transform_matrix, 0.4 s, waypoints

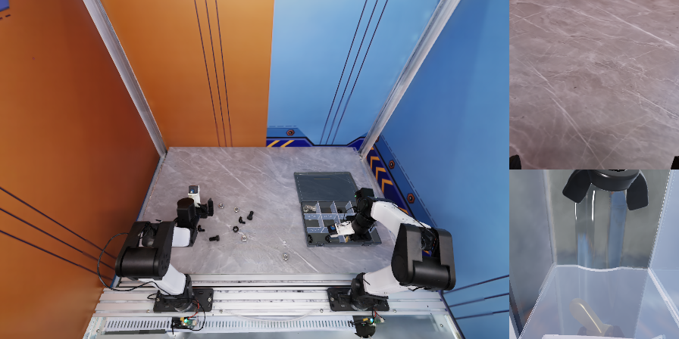R 222 -342 32, 0 0 -100, 100 4 0, 19. L 377 305 70, 90 1 -44, -1 -100 -5, 95. Camera -123 56 875, 65 0 -76, 0 -100 0
right matrix: -0.036 0.999 -0.005 0.222 0.999 0.036 -0.001 -0.342 -0.001 -0.005 -1.000 0.032; gripper: 0.019
left matrix: 0.442 -0.007 0.897 0.377 -0.044 -0.999 0.014 0.305 0.896 -0.045 -0.442 0.070; gripper: 0.095

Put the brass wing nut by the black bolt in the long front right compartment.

right matrix: -0.027 1.000 -0.008 0.222 1.000 0.027 0.000 -0.341 0.000 -0.008 -1.000 0.033; gripper: 0.031
left matrix: 0.442 -0.006 0.897 0.377 -0.043 -0.999 0.015 0.305 0.896 -0.045 -0.441 0.070
